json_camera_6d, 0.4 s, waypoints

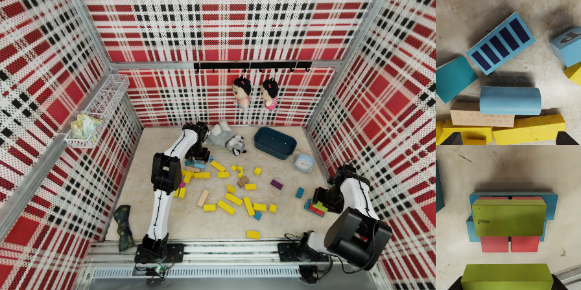R 469 277 806, 1 63 78, 87 38 -31, 59. L -106 90 983, 1 64 77, 99 12 -11, 74. Camera 888, -1 -63 -78
{"right": {"position": [0.469, 0.277, 0.806], "rotation": [0.491, -0.680, 0.545, 0.871, 0.379, -0.312], "gripper": 0.059}, "left": {"position": [-0.106, 0.090, 0.983], "rotation": [0.160, -0.762, 0.628, 0.987, 0.118, -0.108], "gripper": 0.074}}

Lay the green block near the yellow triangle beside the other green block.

{"right": {"position": [0.474, 0.290, 0.829], "rotation": [0.491, -0.696, 0.523, 0.871, 0.376, -0.317], "gripper": 0.048}, "left": {"position": [-0.106, 0.090, 0.983], "rotation": [0.159, -0.761, 0.629, 0.987, 0.118, -0.108], "gripper": 0.075}}
